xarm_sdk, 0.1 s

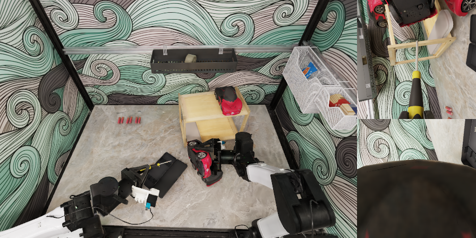R 268 -89 178, 9 99 -13, -38 -8 -92, 85. L 190 110 215, 79 -55 -27, -20 19 -96, 15. Camera -128 -43 859, 66 5 -75, 3 -100 -4
right.set_servo_cartesian([267.6, -88.8, 177.8, -97.8, 21.3, -8.2])
right.set_gripper_position(755)
left.set_servo_cartesian([189.6, 109.6, 215.3, -105.8, 2.4, -125.3])
left.set_gripper_position(133)

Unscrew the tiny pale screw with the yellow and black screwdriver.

right.set_servo_cartesian([285.1, -63.6, 209.6, -92.2, 25.1, 0.1])
right.set_gripper_position(612)
left.set_servo_cartesian([194.5, 100.6, 242.6, -101.6, 8.5, -123.4])
left.set_gripper_position(0)
